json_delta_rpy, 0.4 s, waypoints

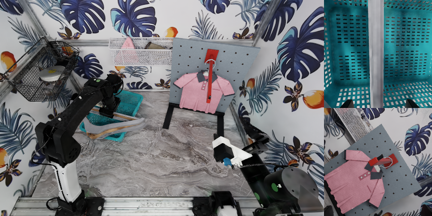R 165 -262 423, 97 25 2, 12 -55 83, 93. L 416 209 180, 24 18 -95, 95 -27 18, 53. Camera -55 -61 798, 63 0 -78, 0 -100 0

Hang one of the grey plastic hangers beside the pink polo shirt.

{"right": {"position": {"x": 0.1, "y": 0.3, "z": -0.1}, "rotation": {"roll": -0.1, "pitch": 0.0, "yaw": 0.0}}, "left": {"position": {"x": 1.8, "y": -0.7, "z": -2.0}, "rotation": {"roll": 0.3, "pitch": -0.6, "yaw": 0.0}}}
